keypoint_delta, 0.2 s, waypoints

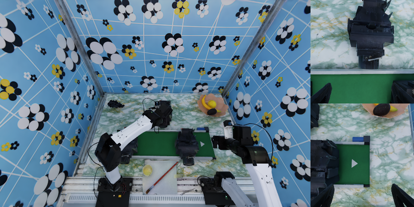R 376 705 301, 0 81 58, 100 0 0, 91. L 27 743 452, 9 84 53, 99 -11 0, 92. Camera 923, 0 78 62, 100 0 0

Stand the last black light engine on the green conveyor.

R499499500497500502506500502 L530519540508512476499506493
